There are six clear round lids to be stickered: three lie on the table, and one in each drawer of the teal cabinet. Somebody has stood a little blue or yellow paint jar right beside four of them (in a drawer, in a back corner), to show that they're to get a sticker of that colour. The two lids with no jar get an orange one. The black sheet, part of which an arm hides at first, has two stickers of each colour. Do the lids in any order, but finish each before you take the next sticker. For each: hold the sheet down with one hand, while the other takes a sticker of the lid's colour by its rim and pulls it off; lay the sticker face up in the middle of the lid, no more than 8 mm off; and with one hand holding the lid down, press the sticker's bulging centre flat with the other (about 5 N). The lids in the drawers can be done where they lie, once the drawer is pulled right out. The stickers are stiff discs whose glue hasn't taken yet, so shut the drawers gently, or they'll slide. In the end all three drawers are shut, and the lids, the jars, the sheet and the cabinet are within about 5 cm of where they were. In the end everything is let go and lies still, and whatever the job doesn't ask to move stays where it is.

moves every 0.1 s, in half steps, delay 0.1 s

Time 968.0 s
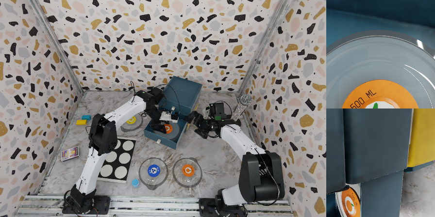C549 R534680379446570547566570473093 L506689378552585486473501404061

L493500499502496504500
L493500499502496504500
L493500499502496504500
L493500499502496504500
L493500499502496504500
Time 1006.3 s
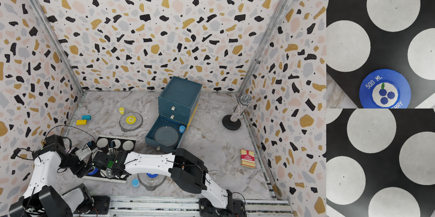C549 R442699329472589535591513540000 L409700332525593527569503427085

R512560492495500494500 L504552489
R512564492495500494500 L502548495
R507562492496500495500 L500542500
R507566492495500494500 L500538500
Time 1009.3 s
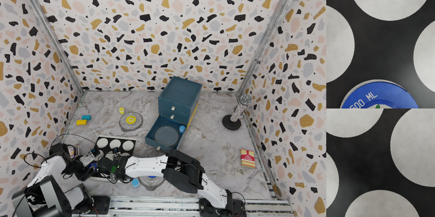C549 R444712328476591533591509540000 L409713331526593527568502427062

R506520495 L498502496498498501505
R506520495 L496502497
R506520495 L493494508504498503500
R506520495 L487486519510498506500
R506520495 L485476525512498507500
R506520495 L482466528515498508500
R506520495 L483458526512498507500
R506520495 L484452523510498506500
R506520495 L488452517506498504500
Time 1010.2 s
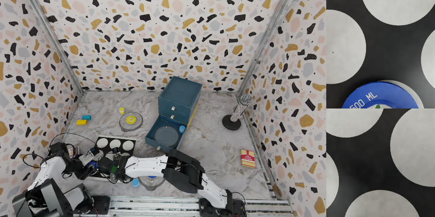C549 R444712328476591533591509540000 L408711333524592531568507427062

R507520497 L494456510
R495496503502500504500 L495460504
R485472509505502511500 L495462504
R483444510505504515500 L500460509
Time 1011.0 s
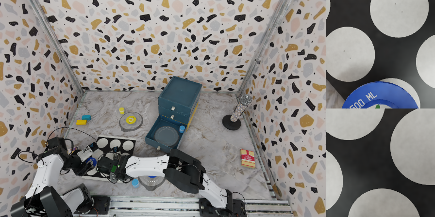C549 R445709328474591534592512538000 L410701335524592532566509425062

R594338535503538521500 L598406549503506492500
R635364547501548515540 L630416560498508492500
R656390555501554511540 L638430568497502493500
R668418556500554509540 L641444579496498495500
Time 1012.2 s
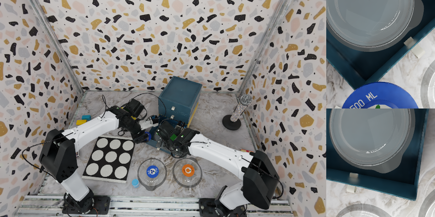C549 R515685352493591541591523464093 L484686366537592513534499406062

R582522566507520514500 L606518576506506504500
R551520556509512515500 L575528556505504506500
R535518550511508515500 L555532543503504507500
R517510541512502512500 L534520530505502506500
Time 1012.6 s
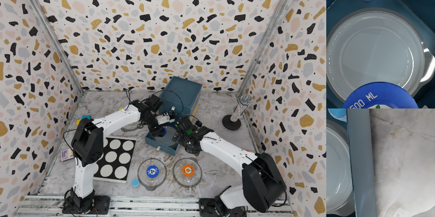C549 R529694359495592539583525451093 L500693374537593510528499404062

R507502534511500508500 L524510528506502504500
R499490527510498506500 L513496523508500503500
R495482522511498506500 L509488520510500502500
R497478517511496504500 L506488517510498502500
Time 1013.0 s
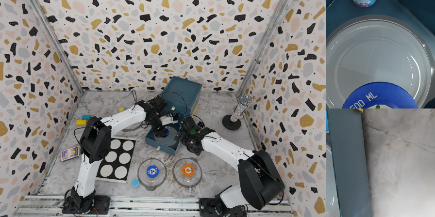C549 R530697362493592539582528450093 L502696376536593508527498404062

R498478514510498502500 L506488517510498502500
R499480512509498500500 L506488517510498502500
R501480511509498500500 L504488518508498503500
R501480511509498500500 L505488515507498501500
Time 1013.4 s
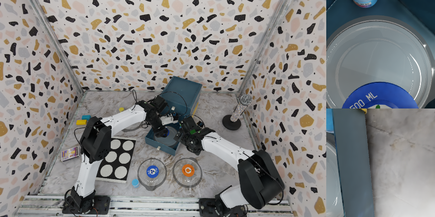C549 R529697362492591540583529451093 L502695376535593510527500404062

R501482511507500501500 L503494512
R502482508507500501500 L500502504
R502486508
R501488506
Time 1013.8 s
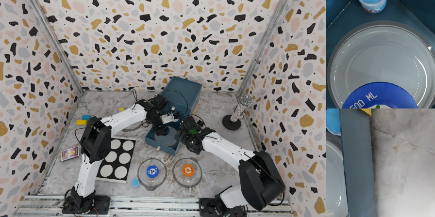C549 R529695363491590542583530453093 L502694378535593512528502404062

R502494504
R502496504
hold
hold
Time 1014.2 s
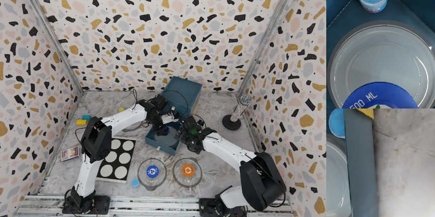C549 R530695363491590543583531453093 L502694378534593512528502404062

hold
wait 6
L504510498
L506520499
L513534500
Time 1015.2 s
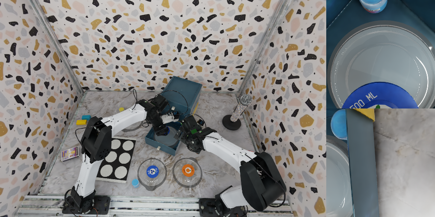C549 R530694364491590543583531453093 L503694378535593512528502404062

L519548502499500503500
L518556500
L516556501
L511544504
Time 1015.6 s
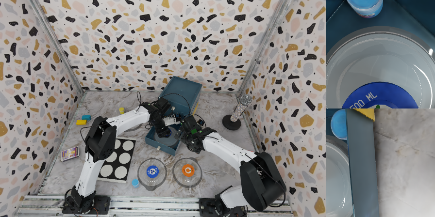C549 R530694364491590543583531453093 L506700378534593511526502404062

L504536505
L497534504
L494534501
L494532501
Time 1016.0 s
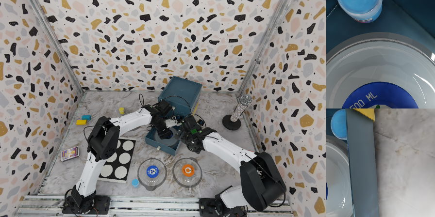C549 R530694364491590543583531453093 L507704378535593512526502404062

L494528501
L494524501
L493522499
L492520497
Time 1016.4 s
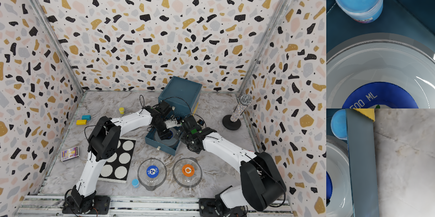C549 R530694364491590543583531453093 L508706379535593512526502404062

L490520498
L490520498
L489518496
L492514497
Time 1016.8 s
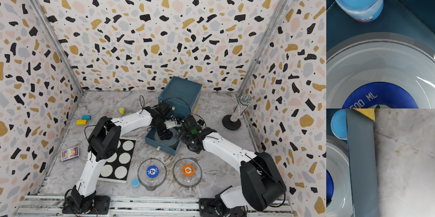C549 R530694364491590543583531453093 L507707378535593512527502404062

L496508500
hold
hold
hold
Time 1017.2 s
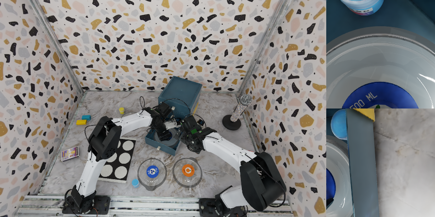C549 R530694364491590543583531453093 L507708378534593512528502404062

hold
L500500500498502501514
L500500500498502501512
L500500500498502501507
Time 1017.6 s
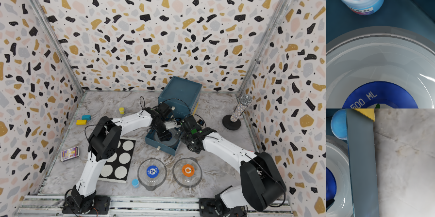C549 R530694364491590543583531453093 L507708378534593512528502404069

hold
hold
L502496499
L506474504503502496500
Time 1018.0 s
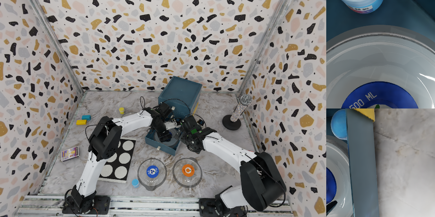C549 R530694364491590543583531453093 L507709378533594511528502404073

L511452508506502490500
L511438510508502489500
L512426507508502489500
L510424506506502490500
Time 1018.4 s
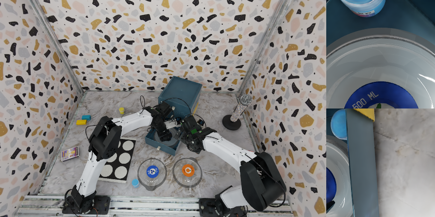C549 R530694364491590543583531453093 L507707379533594512528502404073

L507424506506502490500
L504434505506502490500
L502440504506502493500
R498510501496502497500 L500444504507502492460
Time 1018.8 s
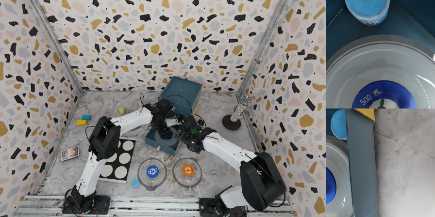C549 R530694364491590543583531453093 L508703379534593512528502404073

R496518502496502495500 L502446508506502490460
R491532504492504488500 L501454506506502490460
R489548505487508482500 L501456506506502490466
R487558506485510478500 L501460506507502492476
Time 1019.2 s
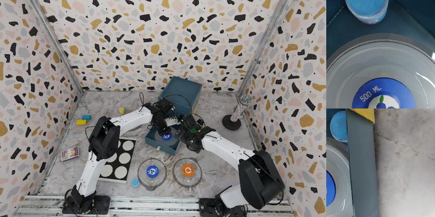C549 R529696365495591541583527452093 L507702379533594511527502404003

R489558505484510476500 L503466505506502493500
R496552502488510479500 L502474504506502493500
R500548500490510483500 L500480504504500494500
R505544496494508487500 L500488504504500494500
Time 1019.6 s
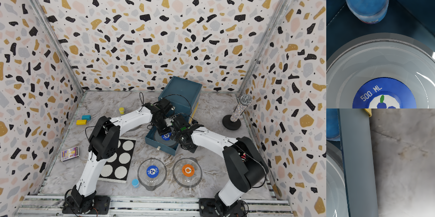C549 R526703366503593536584517449093 L507702379533594511527502404000

R505540496496508491500 L499496503502500495500
R505536496497506495500 L499500503
R504536494497504495500 L498504501501500497500
R505538491497504495500 L499502503
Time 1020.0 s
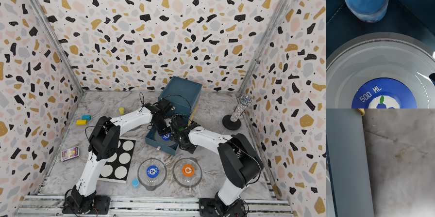C549 R526705367506593536583515447093 L507703379533594511527502404000

R506540489496502495500 L499502503
R509542481493502494500
R511542477490502494500
R510540475489502492500
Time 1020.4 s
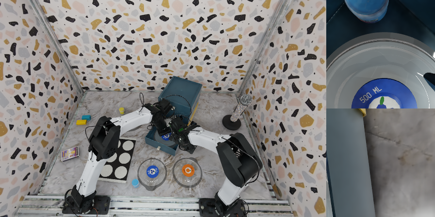C549 R526707367506593536583515447093 L507703379533594511527502404000

R510538475488502493500
R509536478490502494500
R509534478490502494500 L499494503
R508532479491502495500 L502492504
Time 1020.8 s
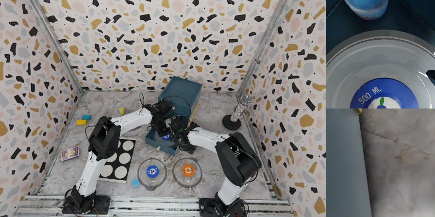C549 R526708367506593535583514447093 L507704379533594511527502404000

R509532478491502495500 L503492501
R509532478491502495500 L502490499
R508532479491502495500 L502492499
R506526484493502494500 L502492499
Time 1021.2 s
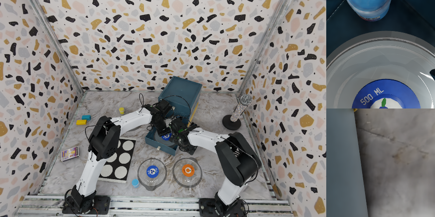C549 R527709366507594534583513446093 L507705380534593511527502404000

R502514490 L500492500
R504514489496500495500 L500492500
R506512489494500496500 L500492500
R506512489494498496500 L500492500
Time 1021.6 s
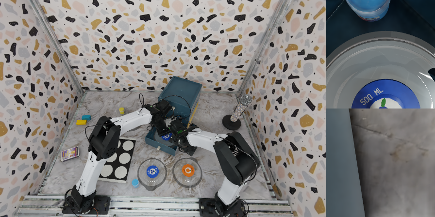C549 R527710366508594534583513445093 L507705380534593511527502404000

R506512489494498496500 L500492500
R506512489494498496500 L500492500
R506512489495498498500 L500494500
R506512489495498498500 L500494500
R506512489494498496500
R506512489494498496500
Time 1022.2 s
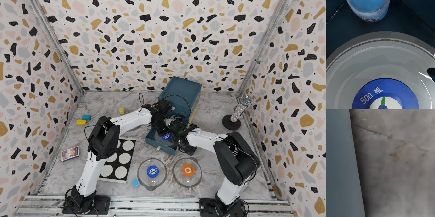C549 R527710366508593535583513445093 L507704380535593512527502404000

R506512489492498497500
R506512489492498497500
R506512489492498497500 L497506499
R506512489492498497500 L497510499
R506512489492498497500 L495514498499500503500
R506512489492498497500 L494518501
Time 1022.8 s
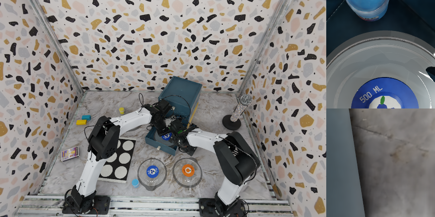C549 R527710366508593535583513445093 L507704379534593511527502404000

R506512489492498497500 L496518502
R506512489492498497500 L497522504
R506512489492498497500 L498520505
R506512489492498497500 L499520507
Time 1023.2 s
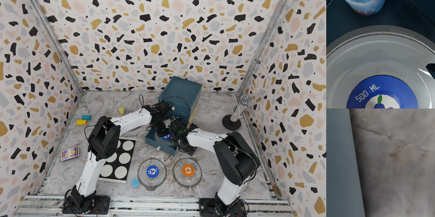C549 R527710366508593535583513445093 L506706379534594511527501404000

R506512489492498497500 L499520507
R506512489492498497500 L500522504
R506512489492498497500 L497524504499500503500
R506512489492498497500 L494528501497500504500
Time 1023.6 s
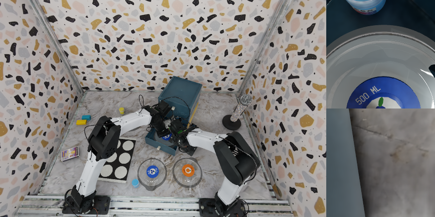C549 R527710366508593535583513445093 L506707379534593511527502404000

R506512489494498496500 L492532497494500507500
R506512489492498497500 L489538494493498508500
R506512489492498497500 L489538494493498508500
R506512489492498497500 L489536496494498507500
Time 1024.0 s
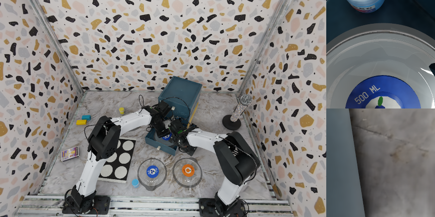C549 R527710366508593535583513445093 L506707379534594511527502404000

R506512489492498497500 L489536496494498507500
R506512489492498497500 L489536496494498507500
R506512489492498497500 L489534496494498507500
R506512489492498497500 L492534497494498507500
R506512489492498497500 L492532497494498507500
R506512489492498497500 L492530497496498506500
R506512489492498497500 L493524499496498506500
